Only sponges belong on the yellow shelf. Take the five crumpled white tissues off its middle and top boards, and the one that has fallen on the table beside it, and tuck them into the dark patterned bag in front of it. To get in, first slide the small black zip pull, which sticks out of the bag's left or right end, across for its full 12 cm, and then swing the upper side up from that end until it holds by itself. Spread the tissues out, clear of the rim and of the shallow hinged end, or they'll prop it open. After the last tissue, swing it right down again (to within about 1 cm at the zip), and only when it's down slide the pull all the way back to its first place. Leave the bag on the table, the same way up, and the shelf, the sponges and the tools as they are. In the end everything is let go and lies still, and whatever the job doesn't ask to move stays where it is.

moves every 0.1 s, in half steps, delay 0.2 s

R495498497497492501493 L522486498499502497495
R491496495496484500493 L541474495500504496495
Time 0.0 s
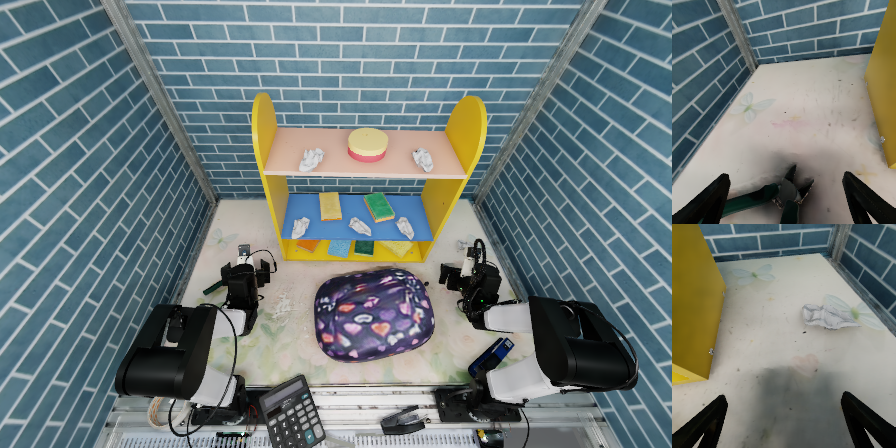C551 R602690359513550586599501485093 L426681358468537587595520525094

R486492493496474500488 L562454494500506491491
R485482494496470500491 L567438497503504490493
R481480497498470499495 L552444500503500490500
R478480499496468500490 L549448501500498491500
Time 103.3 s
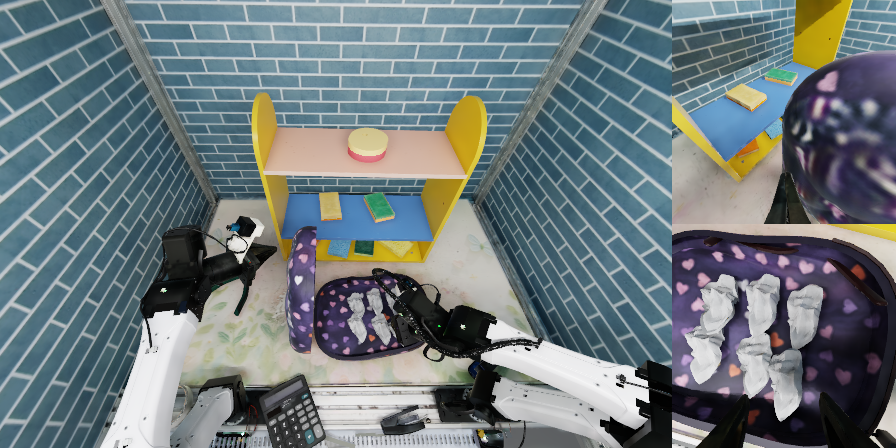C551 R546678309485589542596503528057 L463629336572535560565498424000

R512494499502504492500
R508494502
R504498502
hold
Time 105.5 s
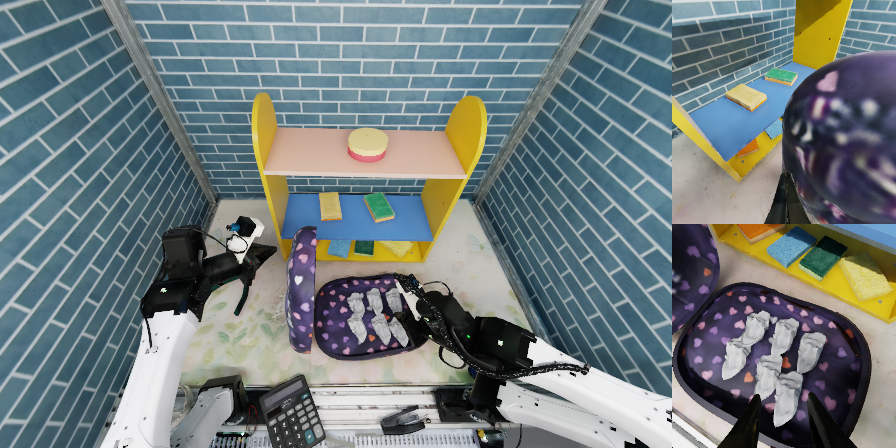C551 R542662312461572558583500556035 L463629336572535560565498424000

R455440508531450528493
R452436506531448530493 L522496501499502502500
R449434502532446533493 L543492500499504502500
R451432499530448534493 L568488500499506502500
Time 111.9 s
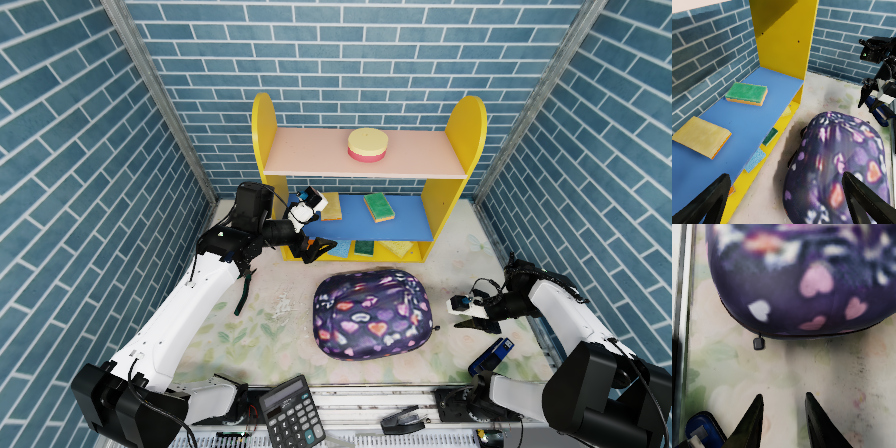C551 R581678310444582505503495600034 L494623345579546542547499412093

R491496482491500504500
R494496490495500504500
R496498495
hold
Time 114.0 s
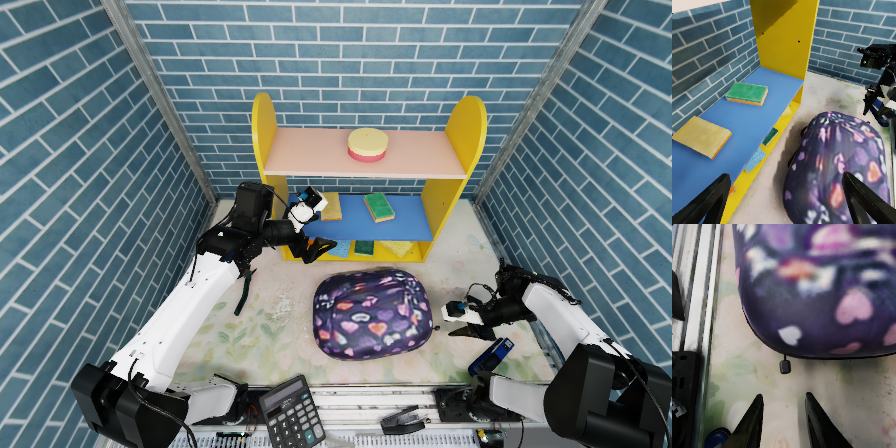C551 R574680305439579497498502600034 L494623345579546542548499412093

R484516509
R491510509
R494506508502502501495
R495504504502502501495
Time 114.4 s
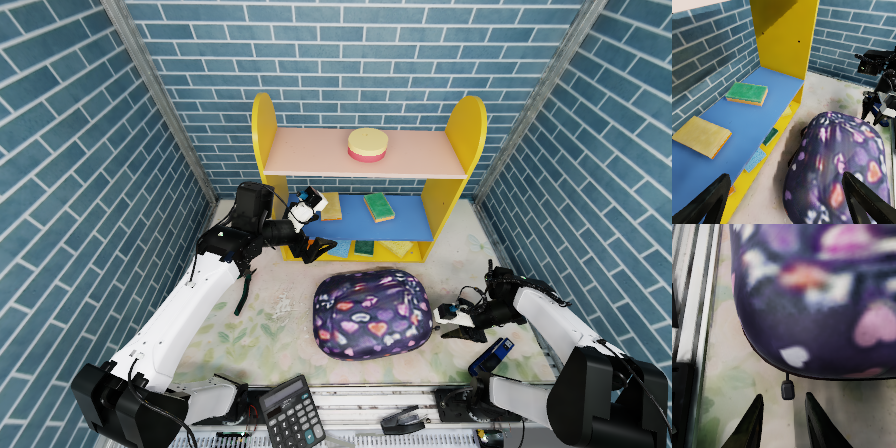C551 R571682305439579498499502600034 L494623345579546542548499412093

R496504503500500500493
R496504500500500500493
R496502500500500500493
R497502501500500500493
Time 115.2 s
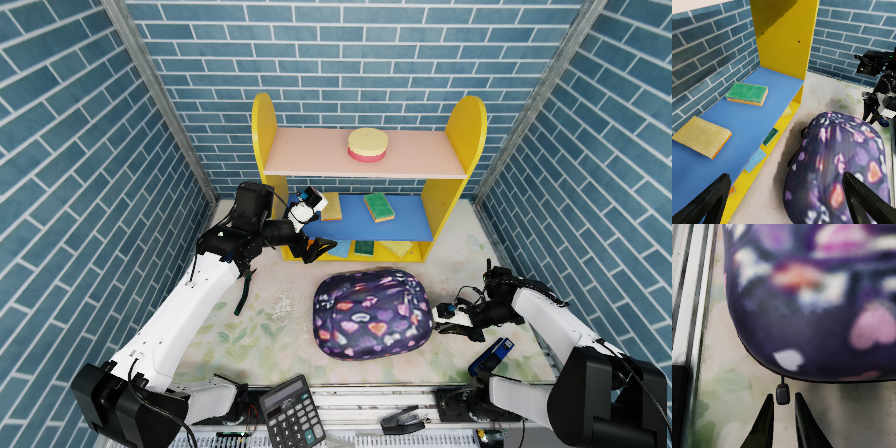C551 R571683306439579499500501600015 L494623345579546542548499412093

R500500500500500500495
R500500500500500500495
R500500500500500500495
R500500500500500500495
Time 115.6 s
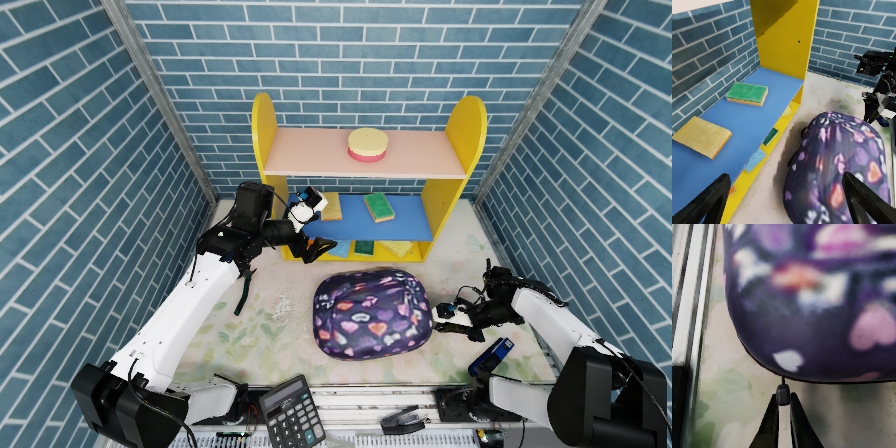C551 R571683306439579499500501600009 L494623345579546542548499412093

R500502518500500500506
R499504536
R499504561
R501502575
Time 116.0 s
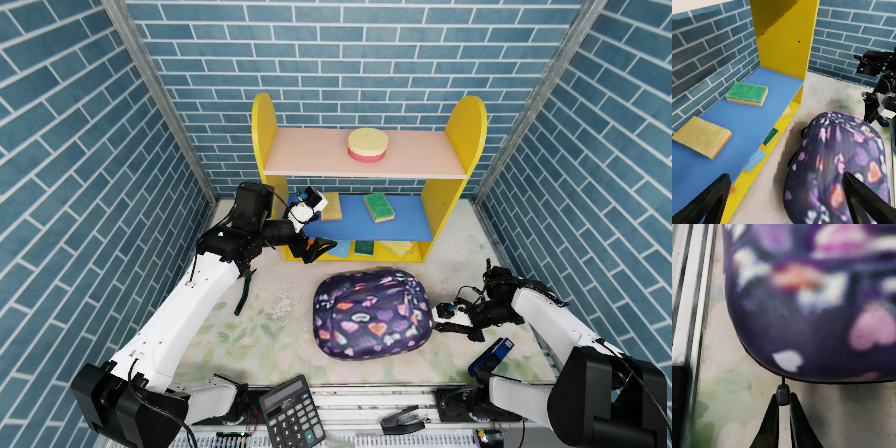C551 R571683307438579499500501600009 L494623345579546542548499412093

R501500580
R501500580
R501500580
R501500580
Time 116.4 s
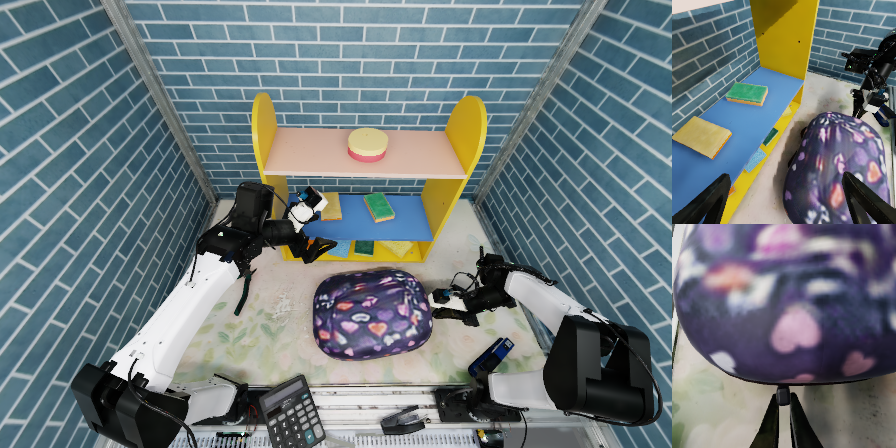C551 R571683318438579498499501600009 L494623345579546542548499412093

R501500557
R501500550
R501500546
R502500548
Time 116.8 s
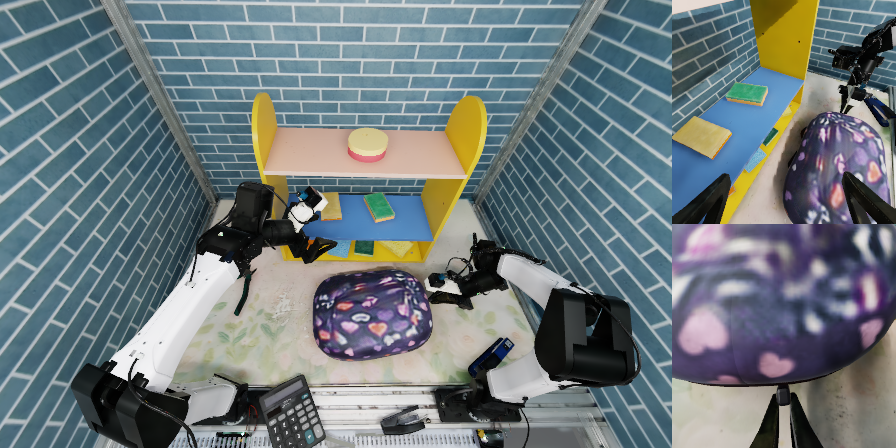C551 R571683327438579498499501600009 L494623345579546542548499412093

R502500544
R503500538
R503500533
R502500530
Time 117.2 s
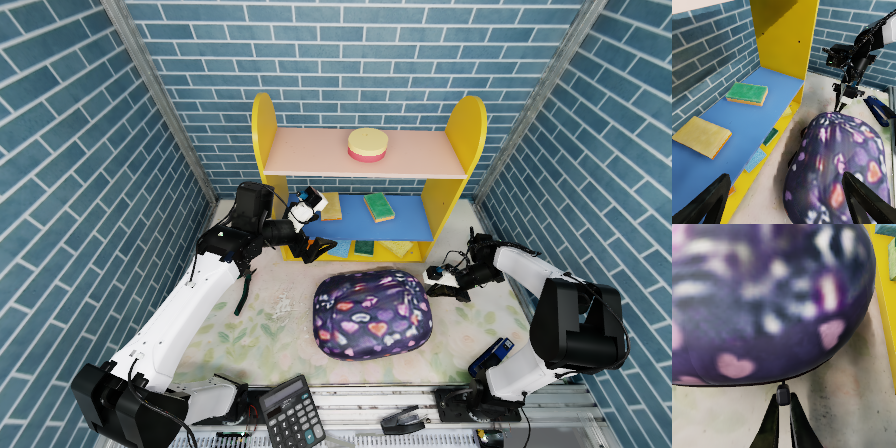C551 R571683333438579499499501600009 L494623345579545542548499412093

R502500530
R502500526
R503498520
R501494514
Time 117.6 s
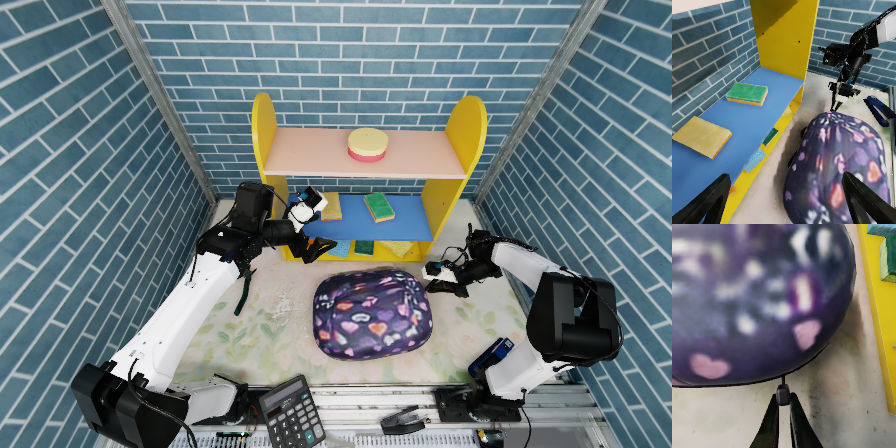C551 R571683336438579499499501600009 L494623345579545542548499412093

R502494513
R503494511
R503496511
R503496511
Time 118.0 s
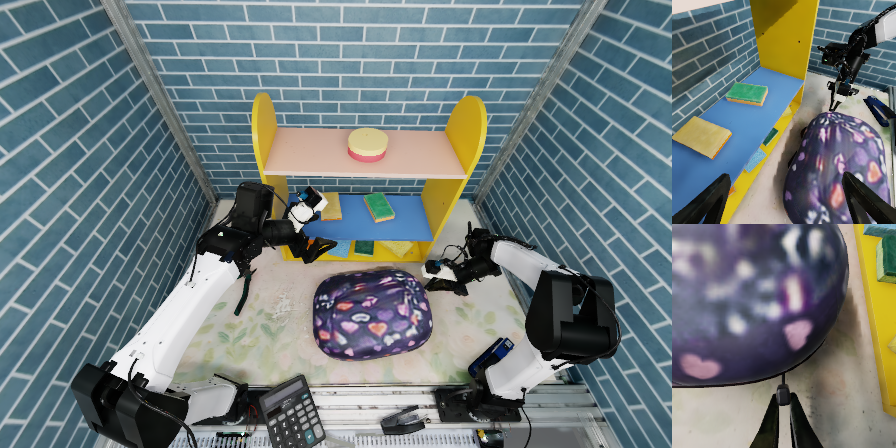C551 R571683336438579499499500600009 L494623345579545542548499412093

R502496510
R502496510
R503498506
R503498504
hold
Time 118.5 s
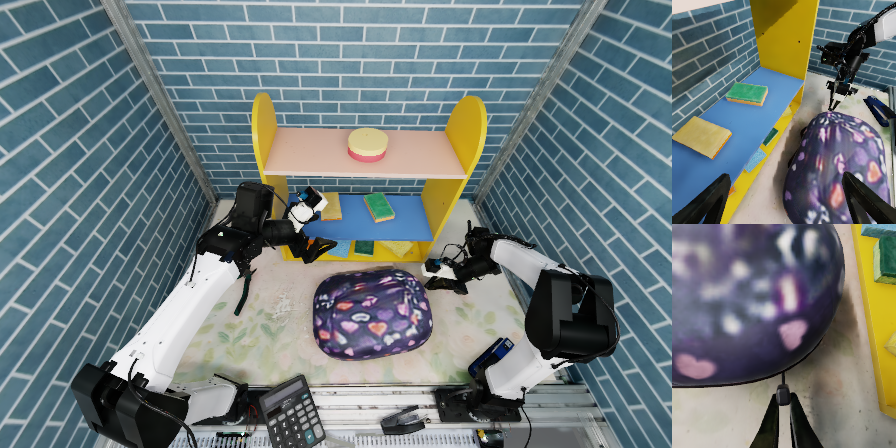C551 R571683337438579499499500600009 L494623345579545542548499412093

hold
hold
hold
R503500499498502499515
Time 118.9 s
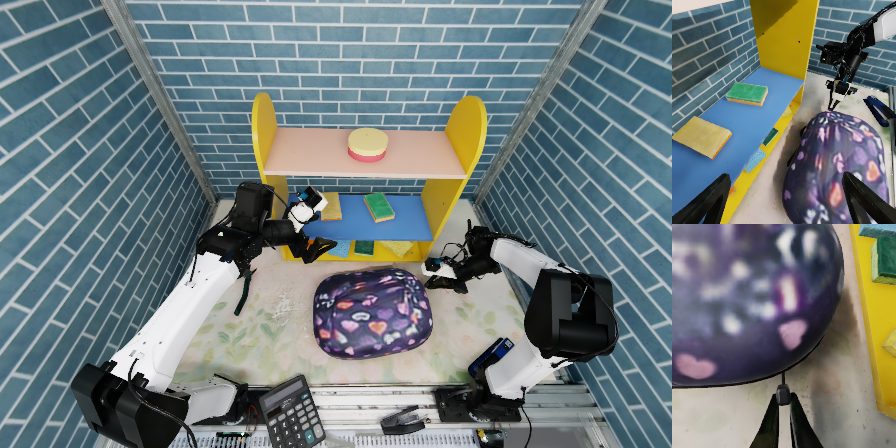C551 R571682338438579499499500600009 L494623345579545542548499412093

R503498499498500499515
R514488499500500500515
R524480497500498500506
R539466503503496499537
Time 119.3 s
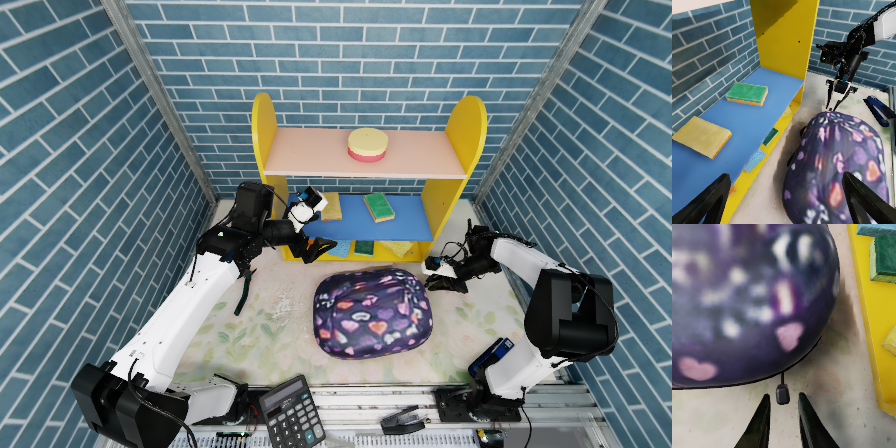C551 R571681338438579499501502600026 L494623345579545542548499412093

R551456507503494499534
R551456507503492499540
R546460499498492499531
R526480489496490498520
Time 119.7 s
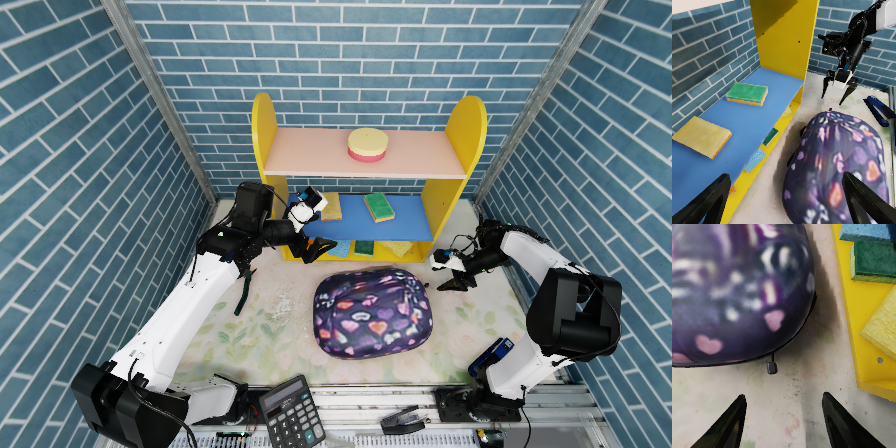C551 R578674342438578502503500600073 L494623345579545542548499412093

R514494482496490498505
R506504480496492498500
R506508485499492497500
R507508490499494497500
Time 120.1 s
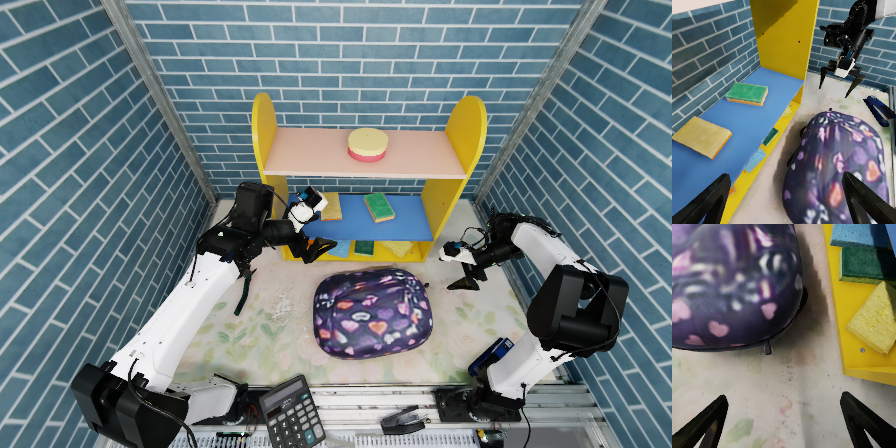C551 R580670342437578500502501600092 L494623345579545542548499412093

R506508492500494496500
R506508494
R505506496
R502506496
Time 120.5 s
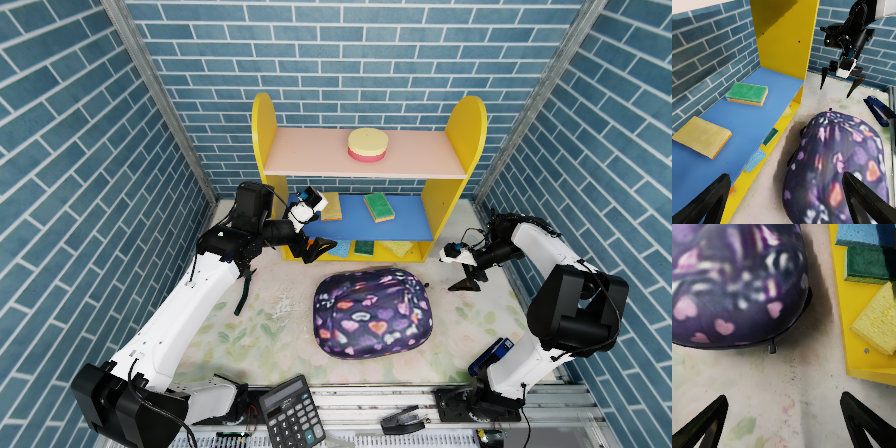C551 R581671341438579499500501600092 L494623345579545542548499412093

R502504496
R499504497
R499502497
R499502497
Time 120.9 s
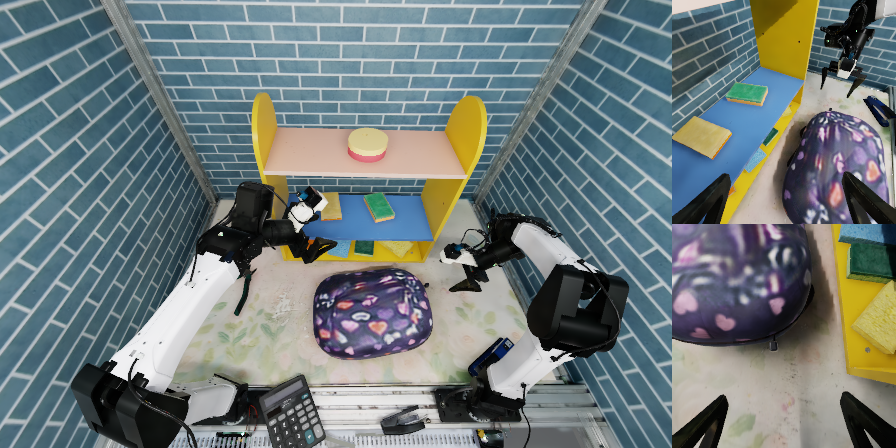C551 R581671341439579499499501600092 L494623345579545542548499412093

hold
hold
hold
hold
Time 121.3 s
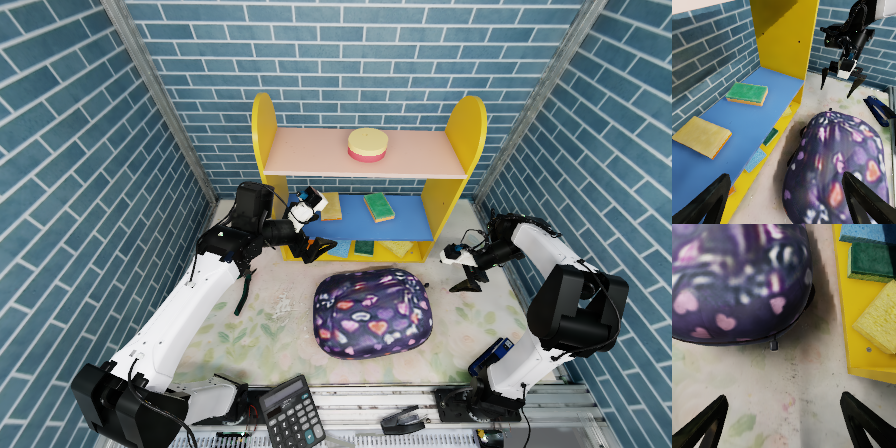C551 R581671340439579499499501600092 L494623345579545542548499412093

hold
hold
hold
hold
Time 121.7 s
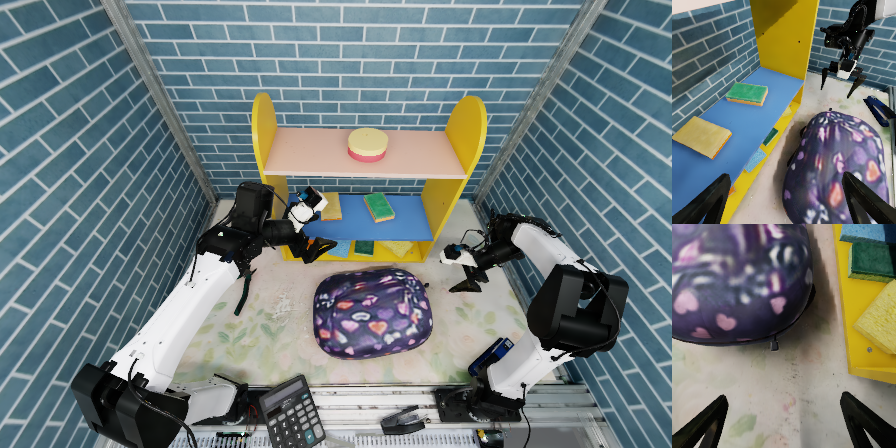C551 R581671340439579498499501600092 L494623345579545542548499412093

hold
hold
hold
hold
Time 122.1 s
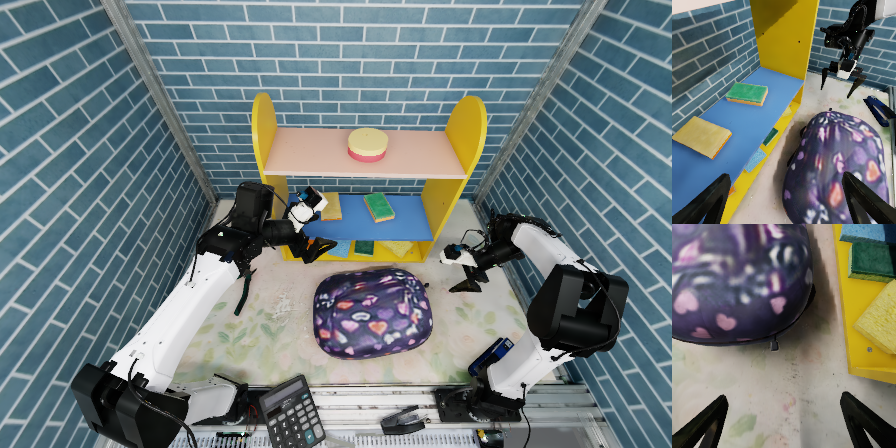C551 R581671340439579498499501600092 L494623345579545542548499412093

done
